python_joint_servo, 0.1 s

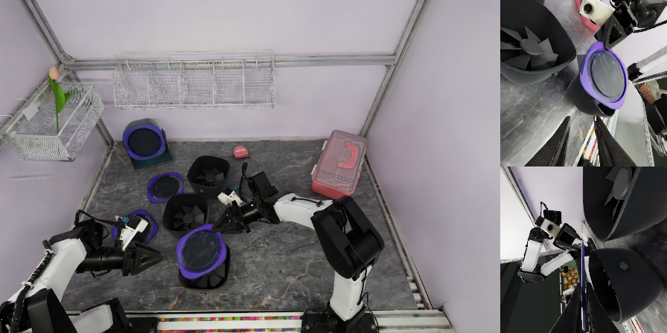R joints 34 105 60 -7 -70 44, 236 39 146, -35 91 -23, 2 -24 -97, 5. L joints 20 65 33 -67 59 54, 167 207 124, 21 -85 -48, -59 -50 64, 30. Camera -121 -59 855, 64 -1 -77, -2 -100 -1
right.servo_j([0.586, 1.825, 1.053, -0.122, -1.215, 0.769])
right.gripper.move(0.005)
left.servo_j([0.347, 1.136, 0.581, -1.173, 1.026, 0.949])
left.gripper.move(0.030)

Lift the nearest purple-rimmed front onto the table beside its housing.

right.servo_j([0.590, 1.791, 1.052, -0.096, -1.201, 0.787])
right.gripper.move(0.000)
